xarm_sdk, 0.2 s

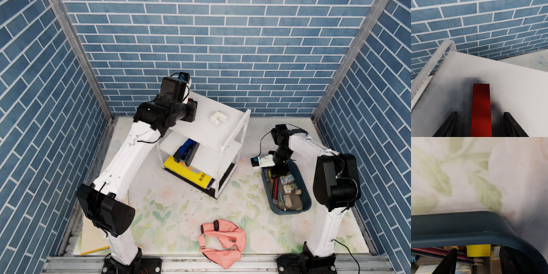R 369 -251 52, -1 7 -100, 100 2 -1, 49. L 457 119 360, 79 -22 -57, -27 -96 -1, 52. Camera -125 63 893, 64 -2 -77, -1 -100 1
right.set_servo_cartesian([369.0, -250.7, 51.5, -179.5, -3.9, 91.0])
right.set_gripper_position(448)
left.set_servo_cartesian([456.8, 119.3, 360.5, -178.9, -55.3, -16.8])
left.set_gripper_position(480)

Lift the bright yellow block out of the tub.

right.set_servo_cartesian([369.1, -248.6, 41.8, -179.5, -3.9, 90.5])
right.set_gripper_position(441)
left.set_servo_cartesian([436.7, 118.2, 390.3, -187.2, -55.3, -8.9])
left.set_gripper_position(487)
